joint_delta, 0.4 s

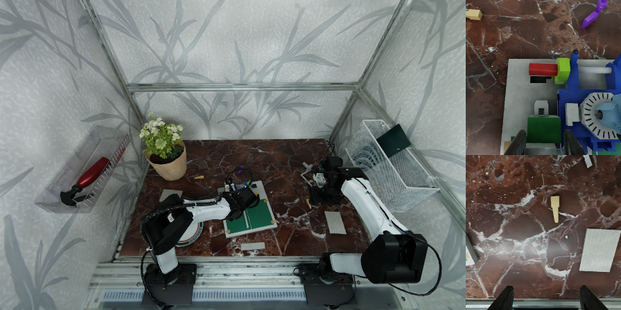R joints 1 76 64 -70 0 0, 244 -304 152, 13 0 -99, 0 -100 0, 60. L joints -53 101 58 -24 -37 -58, 297 68 71, 65 10 -76, 20 -98 4, 34. Camera -125 54 902, 64 0 -77, 0 -100 -1

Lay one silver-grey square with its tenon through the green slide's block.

R500500500500500500501 L495500494479505501499
